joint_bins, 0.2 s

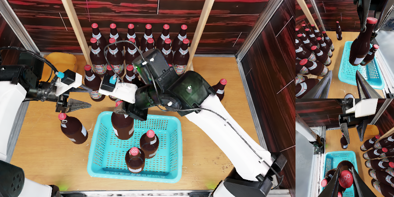R joints 46 100 119 -68 -25 -27, 246 51 357, 10 72 -69, 99 -13 1, 29. L joints 2 93 92 -82 64 84, 304 163 303, 7 -89 -45, -100 -8 -1, 55. Camera -7 -12 867, 48 -4 -88, -1 -100 3

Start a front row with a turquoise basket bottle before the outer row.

120 131 145 120 137 137 0 125 118 122 121 127 133 152
